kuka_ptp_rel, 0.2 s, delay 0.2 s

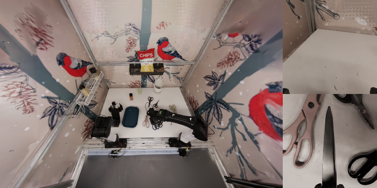R joints 59 87 62 -55 8 41, 178 -63 101, 21 8 -97, 28 -96 -2, 15. L joints 0 88 13 63 -19 -3, 362 353 117, 93 32 -20, 32 -95 -3, 86. Camera -120 59 894, 64 0 -77, -1 -100 -1

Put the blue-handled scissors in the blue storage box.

R: PTP_REL {A1 2.34, A2 9.99, A3 10.74, A4 1.66, A5 1.24, A6 6.53}
R: GRIP(0.0)
L: PTP_REL {A1 1.29, A2 0.14, A3 0.14, A4 -0.01, A5 -0.18, A6 -0.03}
